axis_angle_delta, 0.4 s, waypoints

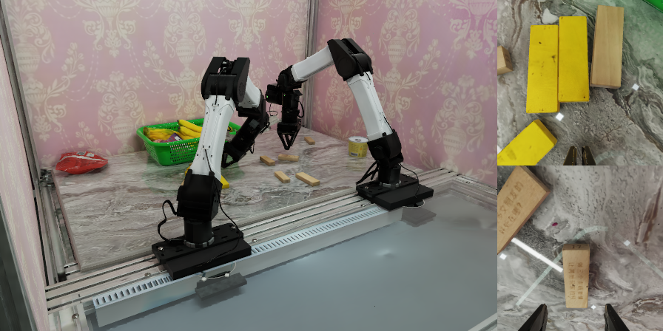R 385 -219 60, 1 0 -100, 63 -77 0, 47. L 366 52 43, 47 35 -81, 62 -79 1, 3. Camera -706 584 492, 81 -47 -36, -50 -86 -1

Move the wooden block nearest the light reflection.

right position: 0.0 0.0 -4.1; rotation: -0.03 -0.95 0.31 0.4; gripper: 4.7
left position: 1.5 1.6 -2.5; rotation: 0.03 0.03 -1.00 0.3; gripper: 0.2
